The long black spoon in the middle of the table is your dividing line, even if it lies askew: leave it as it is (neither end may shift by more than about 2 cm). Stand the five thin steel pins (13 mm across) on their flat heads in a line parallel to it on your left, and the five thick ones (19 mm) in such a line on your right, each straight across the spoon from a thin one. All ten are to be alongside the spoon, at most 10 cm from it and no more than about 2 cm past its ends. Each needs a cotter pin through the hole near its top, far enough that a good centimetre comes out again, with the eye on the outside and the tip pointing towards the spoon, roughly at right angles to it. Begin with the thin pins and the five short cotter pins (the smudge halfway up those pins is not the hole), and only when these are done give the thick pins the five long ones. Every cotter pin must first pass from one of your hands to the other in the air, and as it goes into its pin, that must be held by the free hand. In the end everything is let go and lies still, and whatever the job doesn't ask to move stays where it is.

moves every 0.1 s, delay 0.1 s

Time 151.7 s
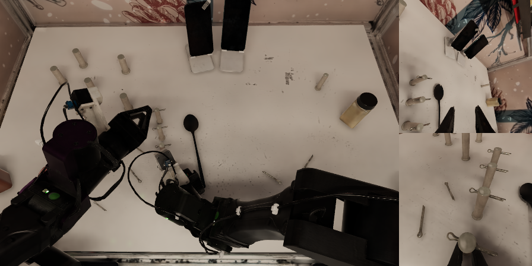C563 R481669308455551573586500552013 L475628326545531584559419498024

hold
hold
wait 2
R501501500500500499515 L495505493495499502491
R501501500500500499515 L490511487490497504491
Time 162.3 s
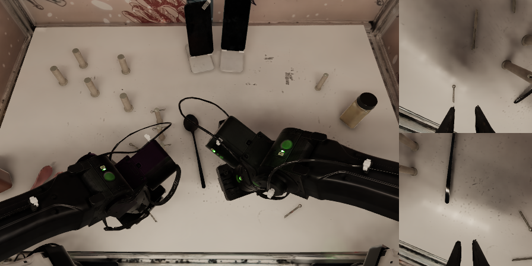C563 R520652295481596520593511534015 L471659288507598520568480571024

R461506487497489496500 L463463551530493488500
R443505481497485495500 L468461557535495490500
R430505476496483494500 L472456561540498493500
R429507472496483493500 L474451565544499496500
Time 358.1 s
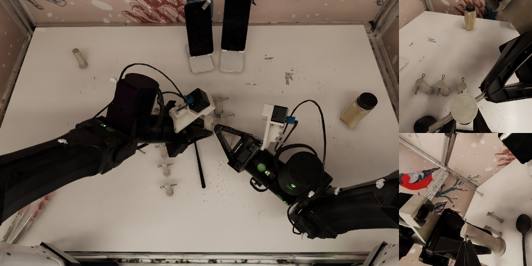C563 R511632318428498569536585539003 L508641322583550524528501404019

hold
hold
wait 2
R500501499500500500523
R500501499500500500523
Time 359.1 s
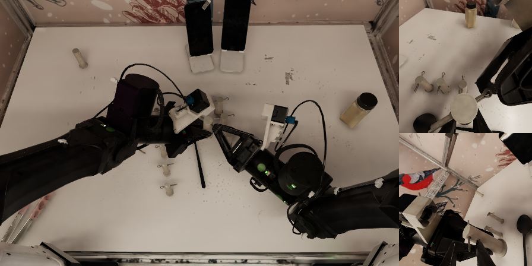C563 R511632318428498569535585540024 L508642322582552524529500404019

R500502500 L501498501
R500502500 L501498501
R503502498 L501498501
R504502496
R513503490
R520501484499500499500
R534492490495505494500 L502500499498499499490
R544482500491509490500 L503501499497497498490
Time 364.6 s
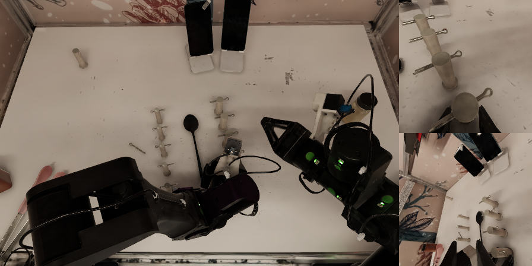C563 R536628319446531578559580509024 L523669315529551581594499466032

hold
hold
hold
L494499496500499502500
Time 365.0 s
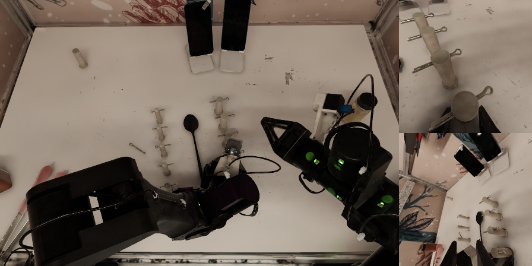C563 R536628319446531578559580509024 L523670315530552580594499466032

L488498492499497503500
L487494484498497502500
L488485479497497499500
L486471478495496495500
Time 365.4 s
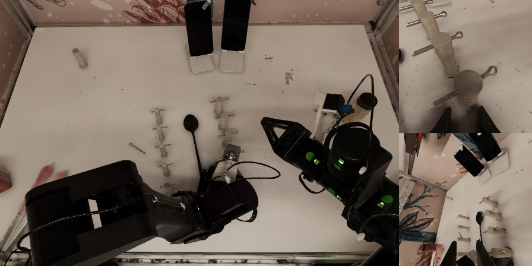C563 R536628319446531578559580509024 L521672311528556578594502465032

L482464478493495494500
L463464497486487494500
L448468513480480494500
L434478522472472495500
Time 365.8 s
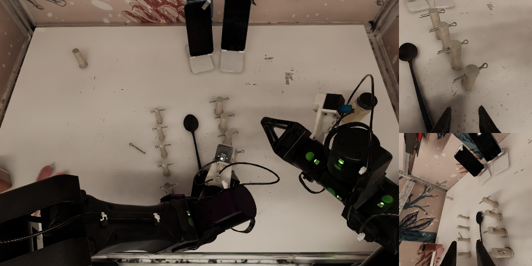C563 R536628319446531578559580509024 L515661306528560575595493470032

L430484523468467495500
L432489515464464494500
L431493509462462493500
L430496506461458492500
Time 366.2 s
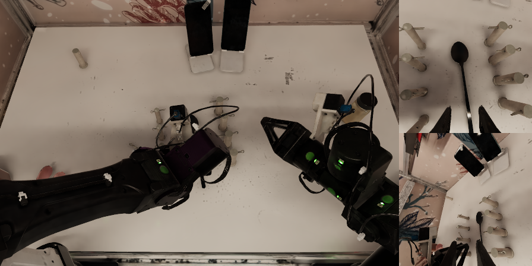C563 R536628319446531578559580509024 L495655317509579561598483508032

L430497503462454491500
L432502502462451492500
L433508499461449492500
L450525493468460494500
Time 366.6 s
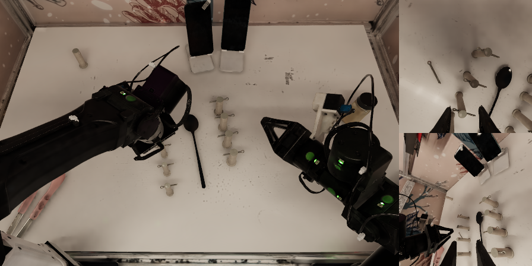C563 R536628319446531578559580509024 L473653326495595532580485559032

L467538488476472496500
L487538484485485498500
L497532487492493498500
L499517493497496499500
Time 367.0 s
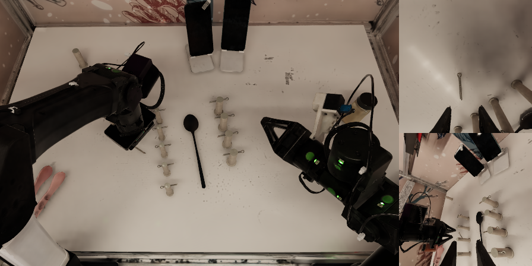C563 R536628319446531578559580509024 L463664325492599507559499581032

L499506498500497499500
hold
L498501498
L497501496
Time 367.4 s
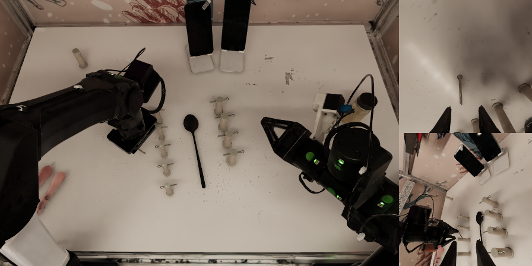C563 R536628319446531578559580509024 L463666325494600507558497582032

L496501496
L497500496
L497500496
L497500496
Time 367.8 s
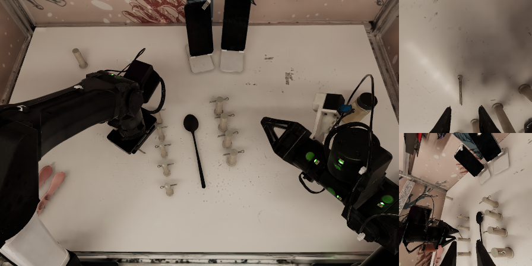C563 R536628319446531578559580509024 L463667325494600507557498582032

L497500497
L498499499
hold
hold
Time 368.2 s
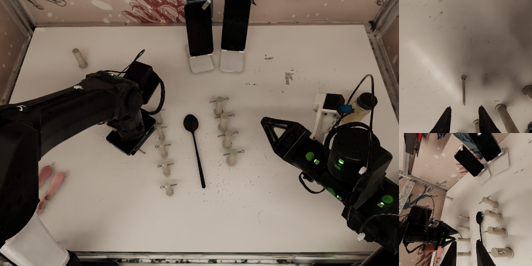C563 R536628319446531578559580509024 L463667324493600506556499583032

hold
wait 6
L501507501500500500491
L501516501500500500491
L501520501500500500495
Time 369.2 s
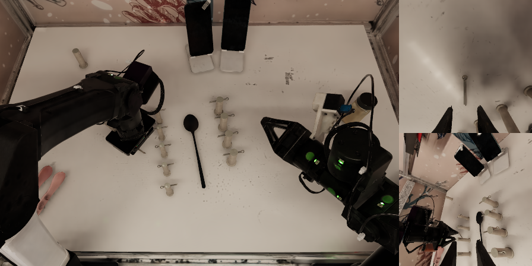C563 R536628319446531578559580509024 L463667324493600506556499583027

L500523500
L500520500
L500516501
L500512501
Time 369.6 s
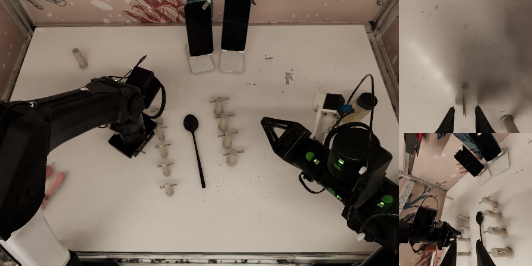C563 R536628319446531578559580509024 L463672324493600505556500583024

L500509500
L500507499
L499507498
L499507498
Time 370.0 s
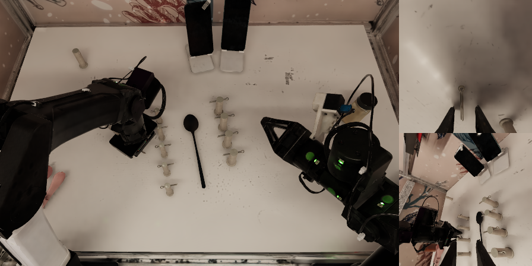C563 R536628319446531578559580509024 L463673325494600506556498583024

L499507498
L499506498
L500504498
L500503499
